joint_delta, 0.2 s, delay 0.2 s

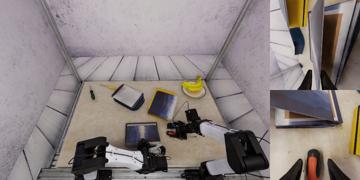R joints 9 83 34 -23 -35 -72, 245 -165 34, 17 61 -77, 99 -9 14, 47. L joints -85 98 54 -42 -58 5, 166 26 87, 85 1 -53, -53 -2 -85, 14. Camera -130 58 880, 66 1 -75, 0 -100 -2

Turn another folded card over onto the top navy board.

R510512488532515517496 L519562471602516519499
